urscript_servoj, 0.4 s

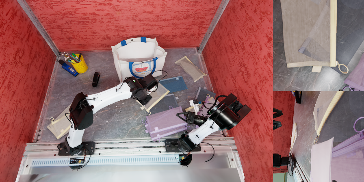R joints -55 105 35 -75 -56 -77, 162 -299 80, 40 85 -34, 11 -41 -91, 29. L joints -58 119 104 -57 -2 -8, 255 -95 128, 19 -23 -95, -76 -65 1, 45. Camera -115 -40 934, 47 -1 -88, -3 -100 -1
servoj([-0.9540, 1.8384, 0.6034, -1.3142, -0.9750, -1.3526]) # right
rq_move(178) # right
servoj([-1.0184, 2.0776, 1.8158, -0.9962, -0.0388, -0.1390]) # left
rq_move(135) # left

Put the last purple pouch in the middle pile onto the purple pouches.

servoj([-0.9724, 1.7437, 0.5839, -1.0840, -0.8610, -1.2325]) # right
rq_move(137) # right
servoj([-1.0187, 2.0854, 1.8163, -1.0036, -0.0390, -0.1374]) # left
rq_move(132) # left
